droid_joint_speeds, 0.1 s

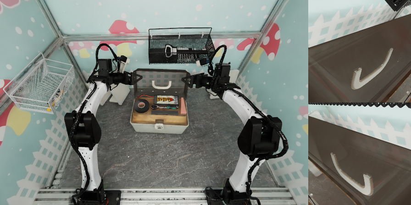R joints 3 113 100 -11 -43 6, 546 -155 278, 61 73 -31, 62 -69 -37, 90. L joints -3 126 122 -27 51 0, 572 149 272, 50 -79 -34, -68 -61 40, 92. Camera -55 44 795, 63 0 -77, -1 -100 0

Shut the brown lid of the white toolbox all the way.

[0.03, 0.01, 0.00, -0.02, 0.04, 0.01, 0.04, -0.02, -0.01, -0.02, 0.03, -0.02, -0.02, 0.01]
